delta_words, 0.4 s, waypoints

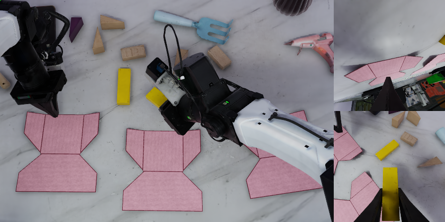R 19 774 335, -45 81 38, 65 1 76, 29. L -233 803 330, 24 89 -39, 96 -26 0, 0. Camera 850, 2 92 38, 100 -2 0

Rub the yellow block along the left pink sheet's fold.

R left 63 up 2 near 24 ccw 8 tipright 1 close 29 L tipaway 0
